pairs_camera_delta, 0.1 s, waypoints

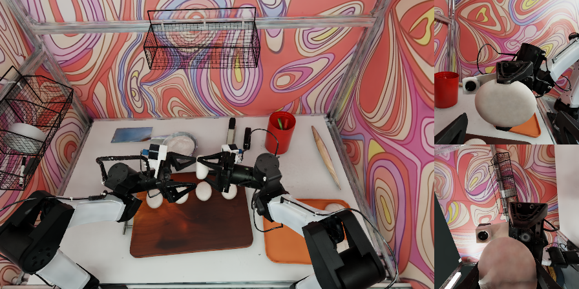R -44 64 707, -98 -19 9, -9 77 63, 53. L -71 80 709, 97 -20 -11, 4 63 -78, 98. Camera 854, -4 -63 -78

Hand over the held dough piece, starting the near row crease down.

R: position x=+0 y=+1 z=+1 rotation rx=+0.1 ry=+0.1 rz=+0.4 grip=-40 | L: position x=+28 y=-16 z=-1 rotation rx=+1.0 ry=-0.7 rz=-1.1 grip=+1
